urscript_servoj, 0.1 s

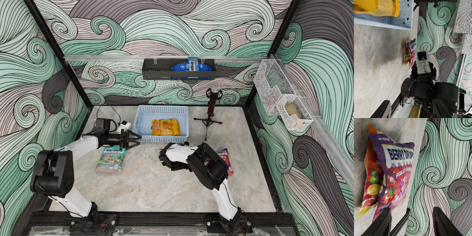R joints 47 120 75 -88 57 45, 276 -212 113, 37 -84 -39, 22 -33 92, 46. L joints -3 97 57 -15 69 -37, 344 130 172, 15 -94 -29, 7 -29 96, 46. Camera -118 -74 912, 64 1 -77, 1 -100 0
servoj([0.8236, 2.0969, 1.3123, -1.5444, 0.9908, 0.7773]) # right
rq_move(126) # right
servoj([-0.0559, 1.6933, 0.9895, -0.2669, 1.2069, -0.6516]) # left
rq_move(127) # left

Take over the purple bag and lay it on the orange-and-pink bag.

servoj([0.8702, 1.8659, 1.2369, -1.4562, 1.0628, 0.5296]) # right
rq_move(125) # right
rq_move(125) # left
